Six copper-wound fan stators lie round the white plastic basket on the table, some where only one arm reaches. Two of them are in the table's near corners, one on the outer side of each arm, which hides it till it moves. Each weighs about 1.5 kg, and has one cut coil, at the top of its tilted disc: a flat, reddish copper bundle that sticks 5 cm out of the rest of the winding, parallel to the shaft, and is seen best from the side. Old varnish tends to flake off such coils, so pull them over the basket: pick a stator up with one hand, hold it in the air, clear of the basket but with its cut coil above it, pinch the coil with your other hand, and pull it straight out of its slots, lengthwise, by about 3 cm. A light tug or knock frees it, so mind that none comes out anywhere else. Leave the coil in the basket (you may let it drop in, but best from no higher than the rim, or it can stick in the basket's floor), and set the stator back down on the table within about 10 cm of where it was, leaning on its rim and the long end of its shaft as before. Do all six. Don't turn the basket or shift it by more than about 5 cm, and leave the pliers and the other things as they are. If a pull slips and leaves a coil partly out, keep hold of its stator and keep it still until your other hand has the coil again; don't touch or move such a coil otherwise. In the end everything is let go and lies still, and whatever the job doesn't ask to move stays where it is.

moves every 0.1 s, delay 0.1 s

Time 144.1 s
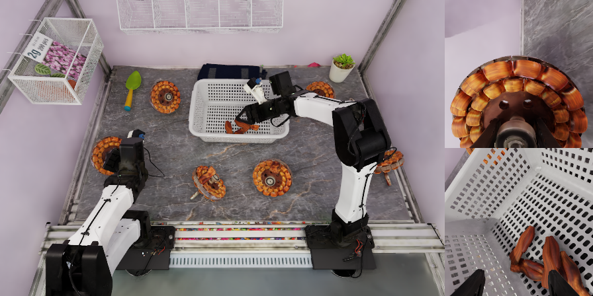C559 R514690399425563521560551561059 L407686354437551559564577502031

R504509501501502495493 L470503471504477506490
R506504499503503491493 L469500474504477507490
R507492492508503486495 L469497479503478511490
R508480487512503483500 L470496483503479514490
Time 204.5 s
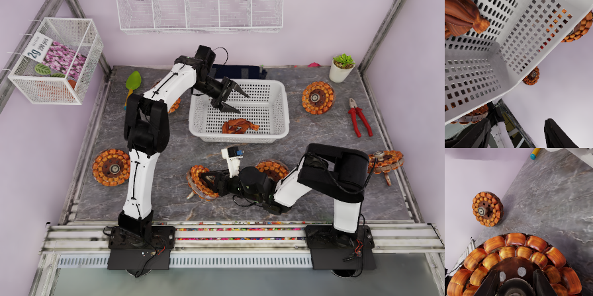C559 R482689344413519544542575550052 L514667398586550489546434560052

R507526497495500499533 L500493500
R520562492489499482512
R528594489484499470511 L500505500
R529609488482499465507 L500504500
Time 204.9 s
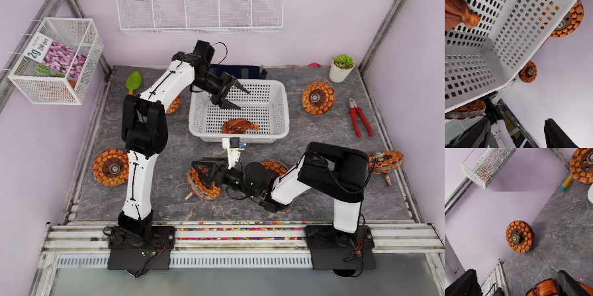C559 R478673345411498545527578557079 L514665397586550489546433558052

R529613488482499464500 L500504500
R528615488482499464500 L500504500
R529614488482500464500 L500504500
R529613489482500464500 L500504500
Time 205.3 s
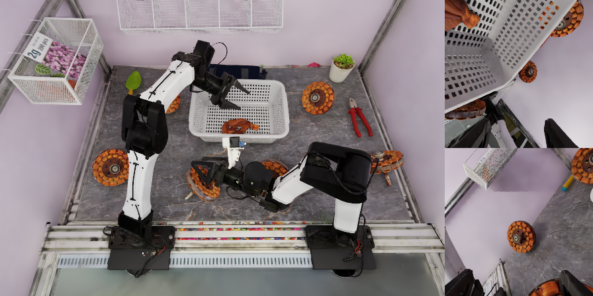C559 R479674345411500545528578556080 L514665397586550489546433558052

R527608489483500466500 L500504500
R523596491485500470500 L500504500
R519578493488500475500 L501504500
R521569493488500474500 L500504500
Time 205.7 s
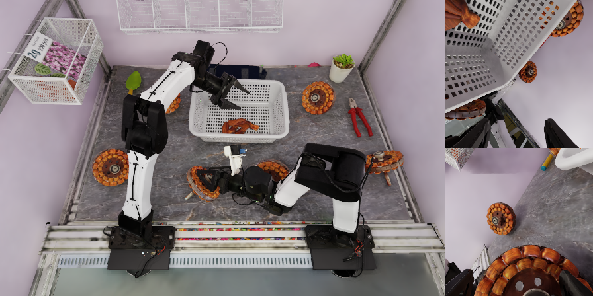C559 R484694343413523543544577547080 L514665397586550489546433558052

R521545494490500476500 L500504500
R521527495491500478500 L500504500
R519500494494500487500 L500503501
R516484494497500494500 L500503501
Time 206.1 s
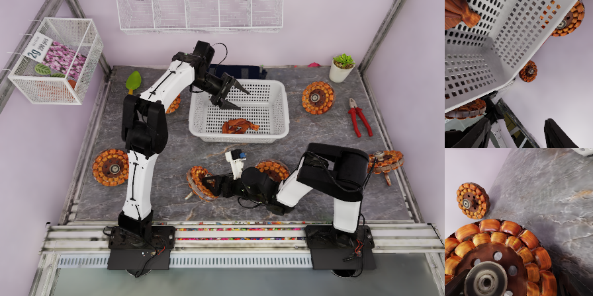C559 R488697342416536541552574543080 L514666397586550489546433558052

R516477495499500499500 L500502501
R514476497500500501500 L500502501
R512482498500500500500 L500502501
R509485498500500501500
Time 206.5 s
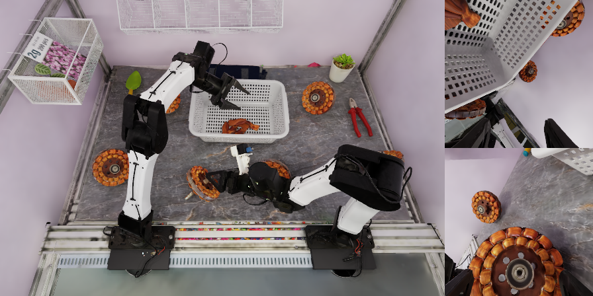C559 R491686342414530542548576544080 L514666397586550489546433558052

R507489497500500500500
R506491497501500500500
R505493498501500500500
R504494498501500500500
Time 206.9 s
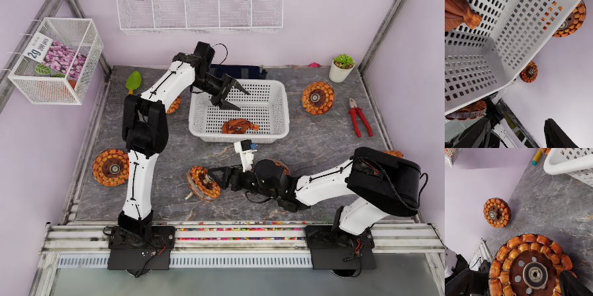C559 R492681341413525543545577545080 L514666397586550488546434559052

R504496498
R503494498501500500500
R503494499501500500500
R503495499501500500500
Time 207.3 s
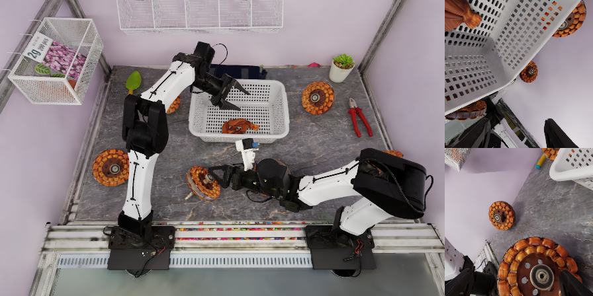C559 R492678341413523543543578546080 L514666397586550488546434559052

R503495499501500501500
R503496499
R502498499
R502498499
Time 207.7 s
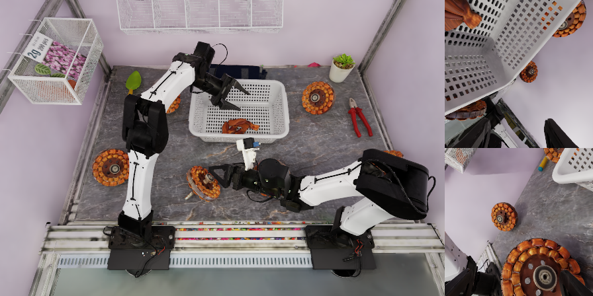C559 R492677341412521543542578547080 L514666397586550488546434559052

R502499499
R502499499
R502499499
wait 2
R500503499
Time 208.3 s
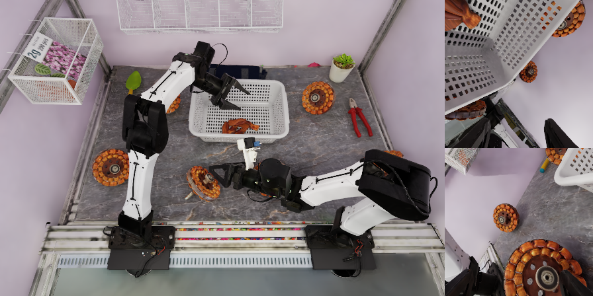C559 R493676341412520543541578547080 L514666397586550489546433558052

R500504500
R500504500
R501503500
R500503500
hold
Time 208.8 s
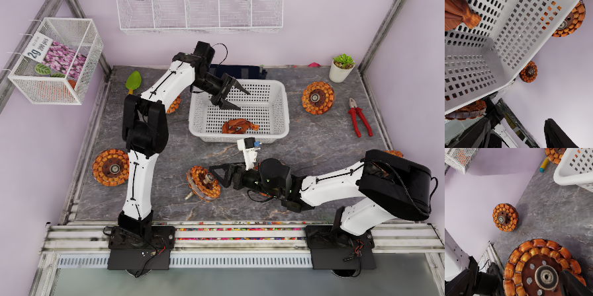C559 R493676341412521543542578547080 L514666397586550488546433558052

hold
hold
hold
hold
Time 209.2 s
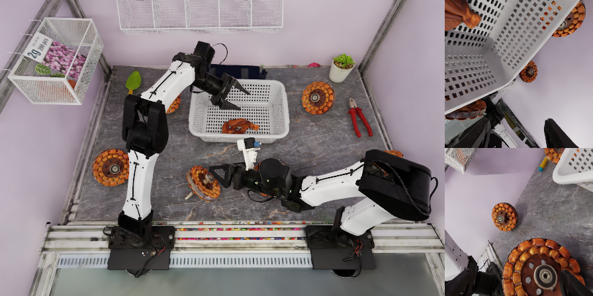C559 R493677341412521543542578547080 L514666397586550488546433558052

hold
hold
hold
hold
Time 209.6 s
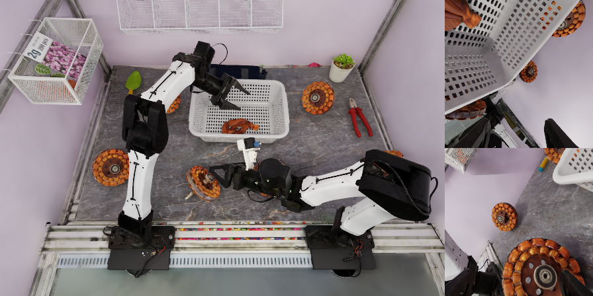C559 R493677341412521543542578547080 L514666397586550488546433558052

hold
hold
hold
hold
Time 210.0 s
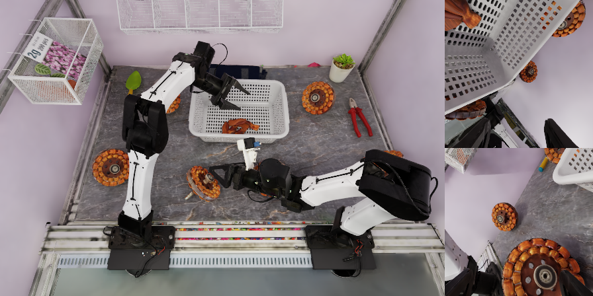C559 R493677341412521543542578547080 L514666397586550488546433558052

done
